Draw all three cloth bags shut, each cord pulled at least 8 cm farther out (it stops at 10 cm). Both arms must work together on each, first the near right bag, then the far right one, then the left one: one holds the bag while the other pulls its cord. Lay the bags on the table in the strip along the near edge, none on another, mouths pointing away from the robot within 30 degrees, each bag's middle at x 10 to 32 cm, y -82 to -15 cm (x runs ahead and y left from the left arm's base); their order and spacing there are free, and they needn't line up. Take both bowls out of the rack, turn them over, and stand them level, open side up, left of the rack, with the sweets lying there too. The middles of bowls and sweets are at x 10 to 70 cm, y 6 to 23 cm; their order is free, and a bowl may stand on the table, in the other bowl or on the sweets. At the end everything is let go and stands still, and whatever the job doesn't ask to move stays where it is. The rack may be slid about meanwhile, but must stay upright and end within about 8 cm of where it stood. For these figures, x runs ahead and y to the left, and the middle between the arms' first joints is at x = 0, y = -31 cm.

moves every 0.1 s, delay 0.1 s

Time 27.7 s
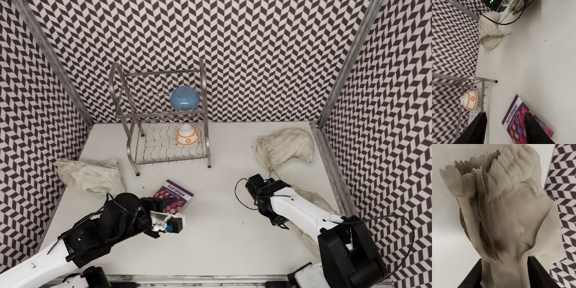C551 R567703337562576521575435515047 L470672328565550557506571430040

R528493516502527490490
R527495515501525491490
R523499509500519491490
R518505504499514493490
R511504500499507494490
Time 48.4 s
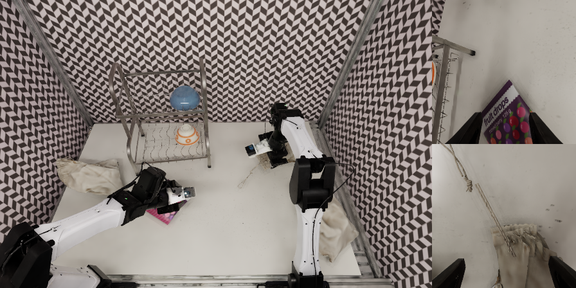C551 R551700394486599510472486595094 L468700352547573549518547413049

R501475512510492496500 L460471488525529520500
R499468512511495498500 L465478490524528518500
R499468512511497499500 L474488492523525515500
R498468512511498500500 L480492495523523512500
R498470511510498500500 L485495498523521509500
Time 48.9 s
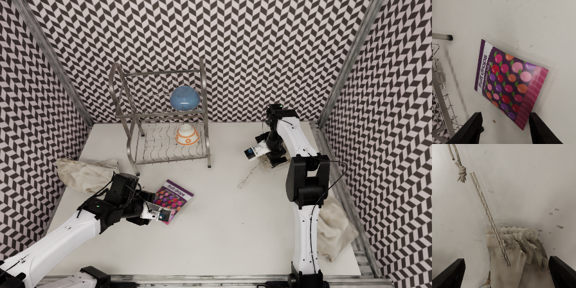C551 R551704397492599509461488591094 L445703341536583543475553419049

R498473508509499501500 L487495503524519508500
R498477506507499501500 L497484511523515503500
R498486504505500501500 L506472520523511499500
R498497503 L513463527523508496500
R498504501 L514462528522506494500
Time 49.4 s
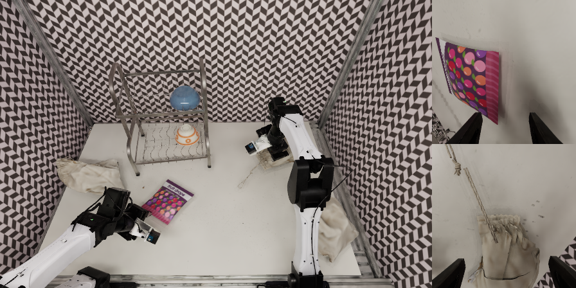C551 R551695399492598518459480589094 L437712334531586540456550426049

R498506499 L513462527521505494500
R499506499 L513463527520504493500
R499506498 L512466524518504494500
R499506498 L510473521514503495500
R499505498 L508479517510501496500
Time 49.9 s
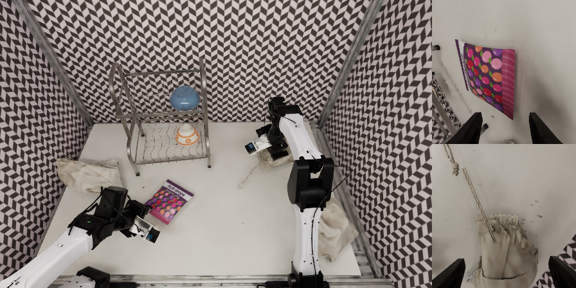C551 R550695400492598519459480589094 L438707337535581547454559433049

R499503499 L505485513507500497500
R499503499 L503491508504500498500
R500503499 L501496503
R500503499
hold
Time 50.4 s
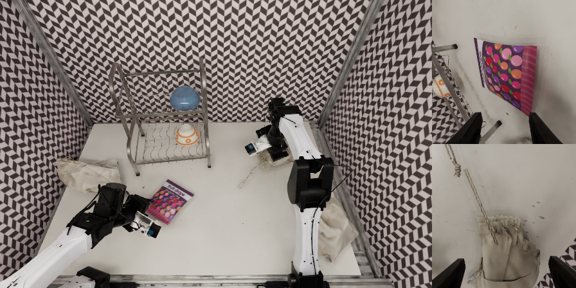C551 R550696399491598518459480589094 L440703341538576553456565439049

hold
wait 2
R502513499 L501514500500496500500
R505525498499502500500 L503527501500493500500
R505530499 L502537501500491500500
R504522505503502500500 L498542500499490501500
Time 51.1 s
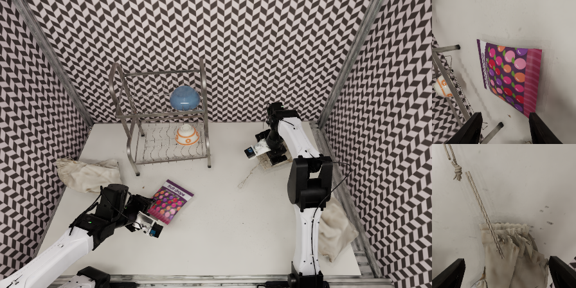C551 R550703397491599514460484590094 L442705341539575554457567439049

R502516512505501500500 L496533504502492500500
R502515513505501500500 L496525506504493499500
R501517513504501500500 L499517510507495497500
R501523510 L501512512508496496500
R501528508 L504507516510497495500
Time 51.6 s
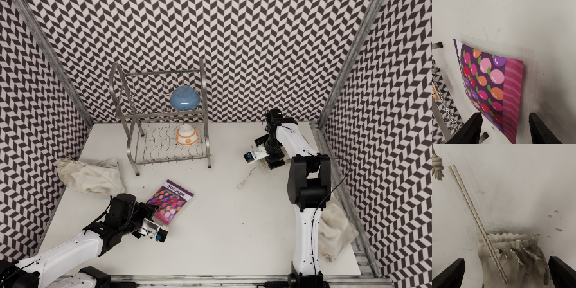C551 R550710399491598517461481590094 L442717342537574557461568438049

R501531507 L507503518512497494500
R501524505500500499460 L508501519513497493500
R501516504500500499460 L509499519513497492500
R502511501499500499460 L505499513510497494460
R504515499497501498460 L502499507508498495460
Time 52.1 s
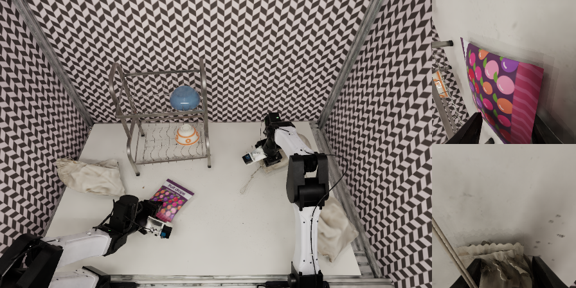C551 R549714401490597520461478589055 L445719348540564565466576446040

R504515498497501498460 L498502500505498497469
R504516498497501498460 L494515491499498500486
R504516498497501498460 L491524485495498502490
R504516498497501498460 L491524484494498502491
R505516498497501498490 L491523485493498502493
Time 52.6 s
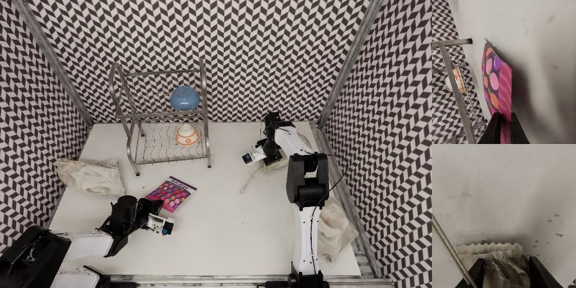C551 R549714402490597520461478589050 L447715352543554572470584455008

R505516498497501498490 L492523485493498502493
R492513498497501498490 L492511486492498503494
R480509497497501498490 L492498487492498503494
R469506498497501498490 L492487488492498503494
R460502497497500499490 L493480493493498502494
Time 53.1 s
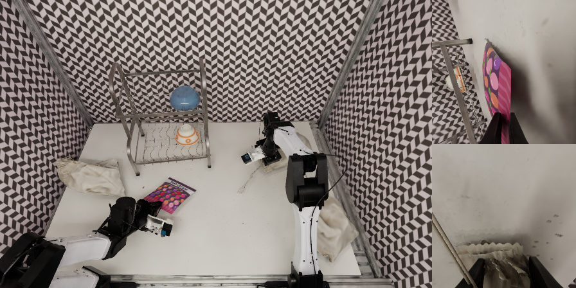C551 R547714402491597521462478590049 L446713350543555572470584454006

R459500498497500499460 L495476496494498502495
R465498498497501499460 L496474498495498501495
R476485496499502499460 L496472498496498501495
R484472494500502499460 L496471499496498501496
R494460493503502500490 L497481499497498501496
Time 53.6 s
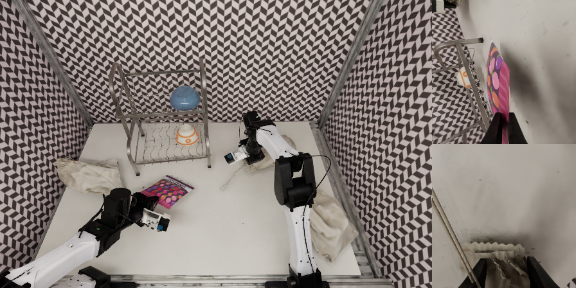C551 R531712400489598519459479589046 L446701349543558570469582452005

R499448493505502500460 L497492499
R503445493506502501460 L497501498
R502439492507502501460 L497502500
R501439493508501501462 L498498502
R502441495509501501462 L498496504
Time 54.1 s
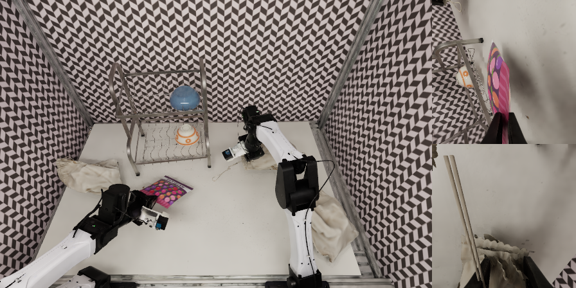C551 R529701397488597519462478590038 L445698348542561567467579449005

R502452497508500500462 L499496504
R502457497507500500490 L499496504
R503462497506500499490 L499496503
R502462497507500499490 L499496503
R502461498507500499490 L500497502
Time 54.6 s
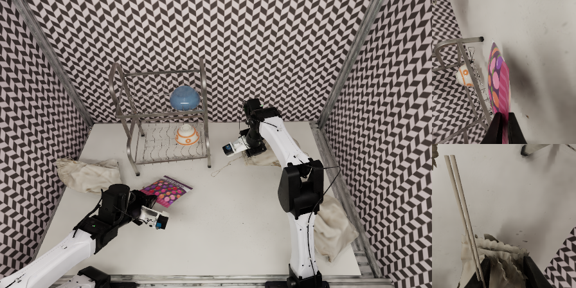C551 R529691395486597522462475589038 L445698348541561568468579448004

R503462499508501500490 L500498501
R503463500508501500490
R503466499508501500490
R503467500507500499490
R503467500507500499490
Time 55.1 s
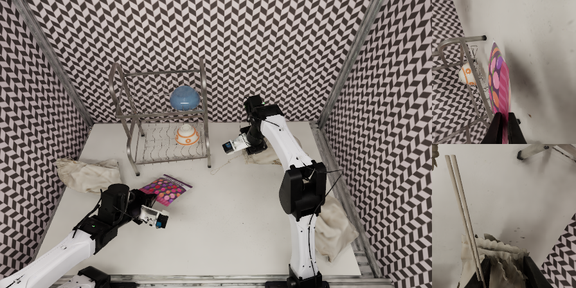C551 R529686393486596523463473589038 L445697349541559569469581449004

R503469501507500499490
R503474501507500499490
R503477501506500499490
R503477501507500499490
R503476501507500499490
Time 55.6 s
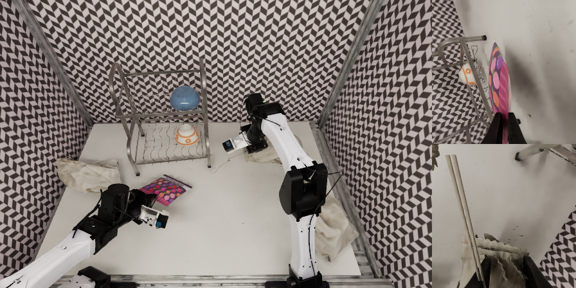C551 R529684393486596524463472589038 L445697349541559569469581450004

R503477502507500499490
R502480502506500499490
R502487502504500499490
R502494502
R502500501
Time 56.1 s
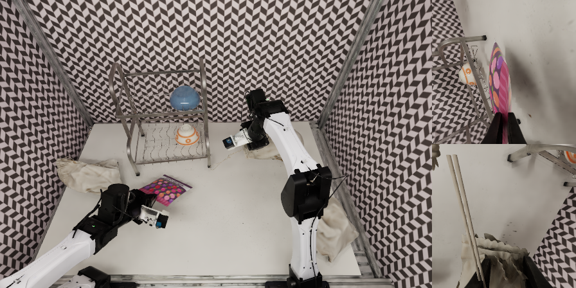C551 R529678393485594529463467587037 L445697349541559569469581450004

R502502501
R501502501500500499465
R500502501500500500465
R500502501500499500465
R500502501
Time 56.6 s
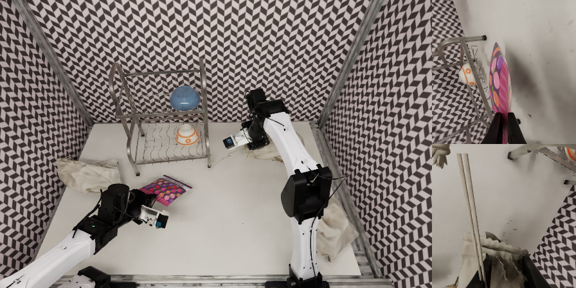C551 R529677393486595529463467587036 L445697349541559569469581450004

hold
R499502501
hold
R499502501
R494496491500510500490 L486493490498489500497
R489491481501520501490 L472484480496477500497
R486487472501530501490 L460478472495467500497
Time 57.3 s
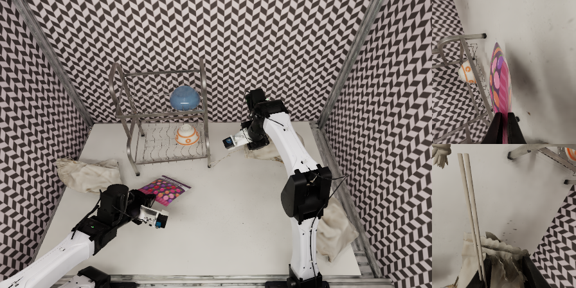C551 R529677393486595530463467587036 L444697349540559570470580449004

R487482468502537501490 L453479469492461501497
R494483474504540500490 L447481470489457502497
R501491476503541499490 L443481470489455503497
R507499478501540498490 L439482469490453504497
R510502480500538498490 L437483467491452504497
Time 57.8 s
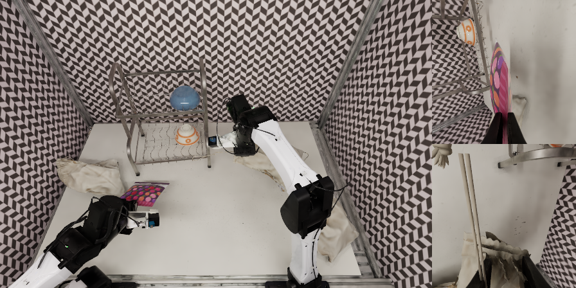C551 R521671383496593536495463593036 L433685337514561578494579439004

R511502481500538498490 L434492470492452505497
R511501480501538498490 L432499472493452505497
R511502479501538498490 L431512477494453505497
R510503480501538498490 L431519481496453504497
R511505482500537498490 L434523486497455504497
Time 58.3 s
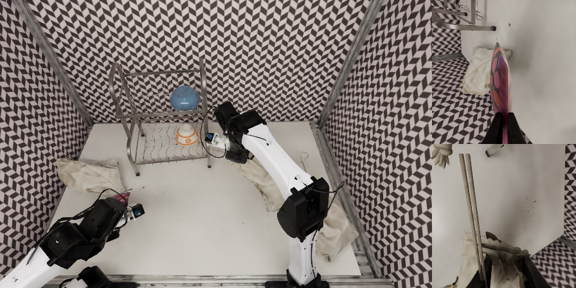C551 R520671376513592536536462585036 L412683327471570565533571438004

R512507484500537498490 L438530487496458504497
R512515485498538498490 L445533488496462504497
R512522485496538498490 L451532491498466504497
R513526486494538499490 L466529493499476503497
R514527487494538500490 L477526495500485504497
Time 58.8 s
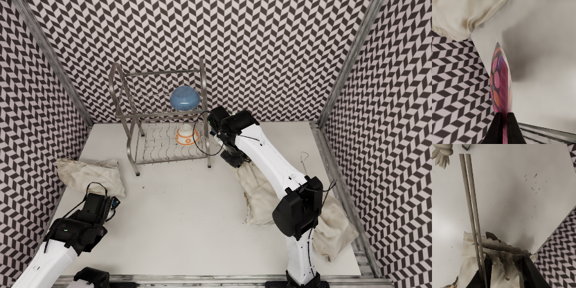C551 R522672372524592530569462562036 L390696322443573537561568460004

R515528488494538501490 L488524496501493504497
R515530489493538503490 L492525495501496504497
R515533490492536504490 L494528492499497503497
R516535490491534504490 L497534489497498501497
R516541488491530504490 L500529488495499499497
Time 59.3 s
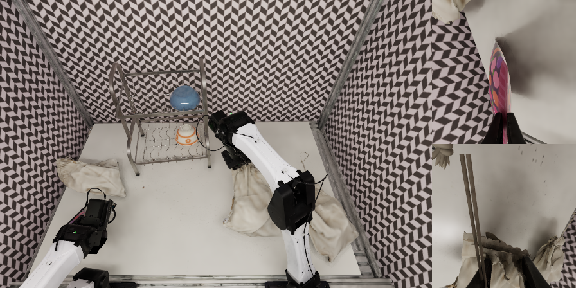C551 R525680371528594518590468530035 L385704322435568535561573469004

R514547488490527505490 L502524488494500497497
R514551490492521505490 L505520488492500495497
R512550494494517506490 L506520488491501495497
R512549496496513506490 L506519488491501495497
R510545498498511507490 L505519487491501495497
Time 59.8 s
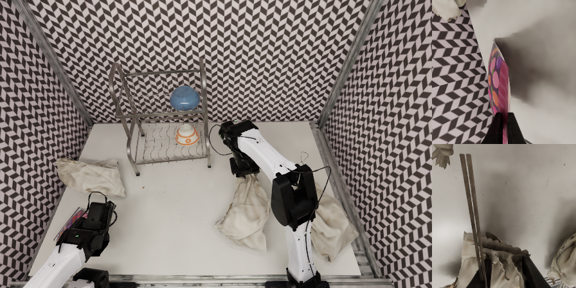C551 R531696368526596503596473508035 L384706322433565536559576472004

R507537499499508506490 L505518487492500495497
R503529499500506505490 L505516488492501495497
R500523501501504503490 L505514490493501495497
R500523502502503502490 L505511491494500495497
R500518502502503501490 L504509492495500496497
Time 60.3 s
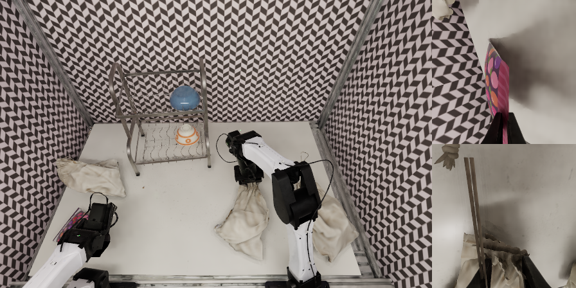C551 R533709367522597498597478503035 L385708321434567535559575470004

R500514502501504501490 L503507493496500496497
R500513502501504501490 L503505495498500497497
R501512502501504501490 L502504497
R500512501501504501490 L502503497
R500512501501504501490 L502503497
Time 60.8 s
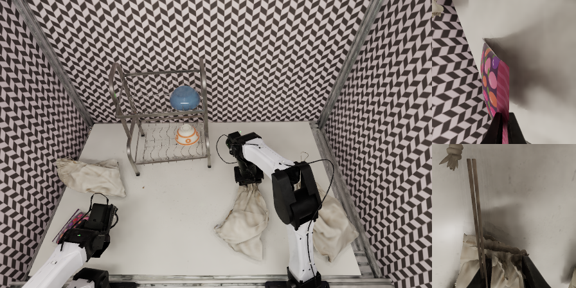C551 R533710367522598499598478504035 L385710320435569533561573468004

R500511501500504500490 L502503498
R500509501500504500490 L502503498
R500507501500503500490 L502503498
R500507502 L502503498
R499506502 L502503498
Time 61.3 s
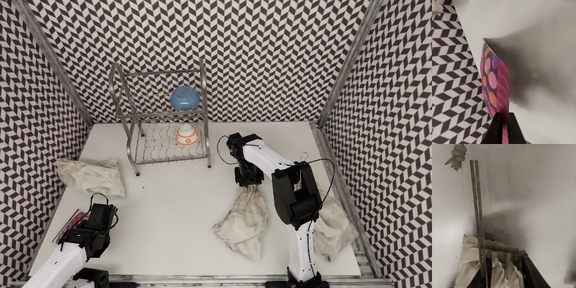C551 R533711367521598499598479501035 L385710320435569533561573468004

R499505502 L502503498
R500504502 L502503498
R500503501 L502503498
L502503499
L502503498
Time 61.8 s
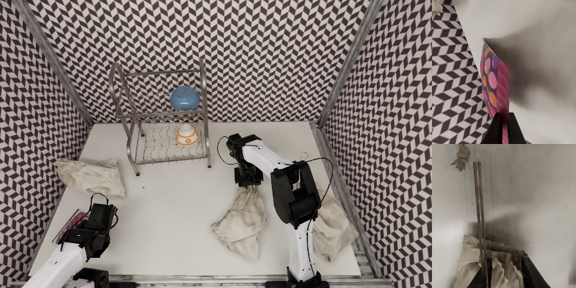C551 R533712367521598499598479500034 L385710320435569532561573468004

L502503499
L502503499
L502503499
L502503499
R505499500500496499490 L502506499499500498528
R509499500500493499490 L502510499499500498528
R512499500500490499490 L498507502501500502520
R516498499500487499490 L490490516509500509500
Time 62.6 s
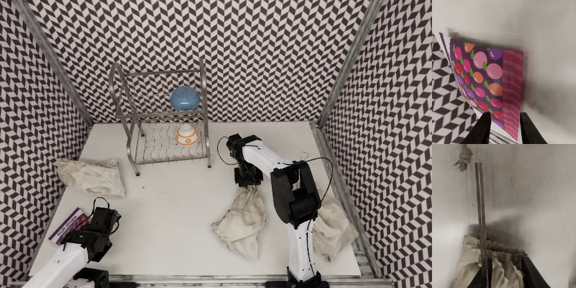C551 R533713368520598500598480501034 L389718314444579524569561460031

R519497499499485498490 L486483523513500513500
R523497498498484497490 L484482526514500514500
R521497496498487496540 L490473522513500515500
R519497494497490495540 L496466517512500515500
R517496492496492494540 L499454514511500514500
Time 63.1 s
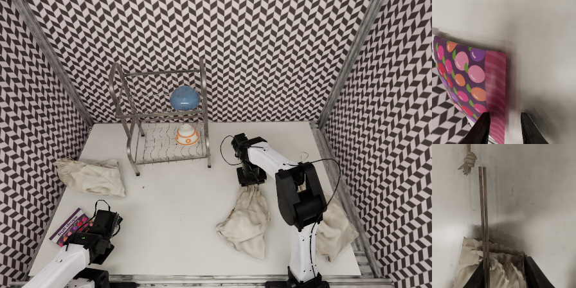C551 R536714370517598506598483510055 L391721313446581525570559461032

R510492490495493496524 L497442515511498514500
R508492488494494497519 L492426522513497514500
R507492487494494498508 L488418525514498515500
R506478488494495498500 L484415526514499515500
R506464488495497498500 L482416525512500516500
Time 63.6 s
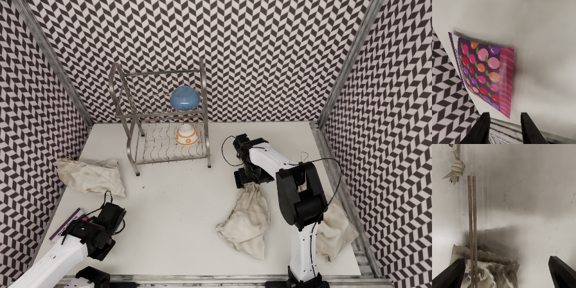C551 R538714371519598507597480514094 L395708313447582523572557462032

R504450490497495497500 L478423530513495515540
R503440493500492496500 L474429535514491513540
R503435493502486493500 L469441544516483511540
R503434492502482491500 L467448552519478509524
R502435490502476488500 L465453560522474508514
